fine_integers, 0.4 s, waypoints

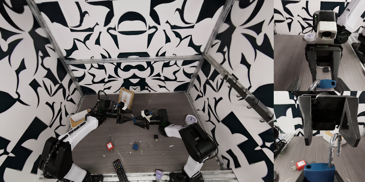R 302 -5 208, 0 100 -1, 100 0 -2, 38. L 317 26 257, -1 -97 -23, -100 0 3, 53. Camera -62 -17 877, 70 0 -72, -2 -100 -2
30151,-498,20831,-12278,-12019,-11940,3762,31659,2629,25712,13915,-13554,10644,5336

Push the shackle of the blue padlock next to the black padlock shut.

30152,-506,20858,-12297,-11987,-11941,0,31514,2948,25874,13855,-13680,10751,3088
